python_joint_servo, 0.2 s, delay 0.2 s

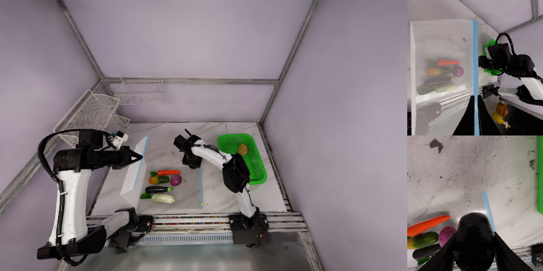R joints 47 118 105 -73 6 62, 289 -9 122, 10 -4 -99, -25 -97 1, 55. L joints 6 64 91 -89 40 -15, 205 219 351, 41 -60 -68, 2 -75 67, 3. Camera -122 -47 911, 63 -3 -78, -2 -100 2
right.servo_j([0.815, 2.065, 1.831, -1.273, 0.101, 1.077])
right.gripper.move(0.055)
left.servo_j([0.106, 1.118, 1.583, -1.552, 0.700, -0.259])
left.gripper.move(0.003)

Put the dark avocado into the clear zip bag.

right.servo_j([0.915, 2.184, 1.911, -1.238, 0.128, 1.102])
right.gripper.move(0.050)
left.servo_j([0.101, 1.110, 1.583, -1.552, 0.699, -0.259])
left.gripper.move(0.000)
